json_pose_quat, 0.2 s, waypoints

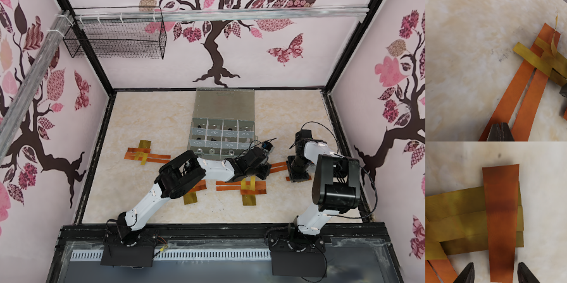R 262 -329 23, 0 0 -100, -100 -7 0, 37. L 309 -233 17, 40 -69 -61, -68 -67 31, 0. Camera -180 -25 995, 53 3 -85, 3 -100 -2
{"right": {"position": [0.262, -0.329, 0.023], "rotation": [0.002, -0.731, 0.682, 0.000], "gripper": 0.037}, "left": {"position": [0.309, -0.233, 0.017], "rotation": [0.293, 0.851, -0.283, 0.331], "gripper": 0.000}}

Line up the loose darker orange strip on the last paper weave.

{"right": {"position": [0.258, -0.328, 0.014], "rotation": [-0.008, -0.734, 0.679, 0.010], "gripper": 0.038}, "left": {"position": [0.307, -0.226, 0.000], "rotation": [0.277, 0.861, -0.284, 0.318]}}
